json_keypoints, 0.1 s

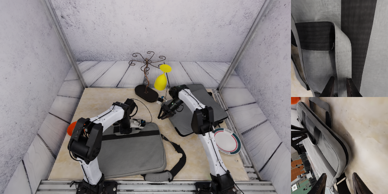R 400 -46 79, -38 66 -65, 34 -55 -76, 40. L 302 170 68, 3 -5 -100, -99 -13 -2, 17. Camera -128 63 876, 66 0 -75, 0 -100 1
{"right": {"points": [445.5, -124.9, 157.2, 389.5, -29.1, 102.3, 410.1, -62.4, 56.4]}, "left": {"points": [298.7, 175.5, 188.2, 283.5, 167.1, 68.1, 320.2, 171.9, 68.8]}}

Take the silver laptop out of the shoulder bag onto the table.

{"right": {"points": [442.4, -125.8, 159.3, 384.7, -30.8, 105.0, 403.5, -64.4, 59.2]}, "left": {"points": [286.9, 175.1, 203.5, 284.4, 169.5, 83.0, 307.6, 172.3, 84.7]}}
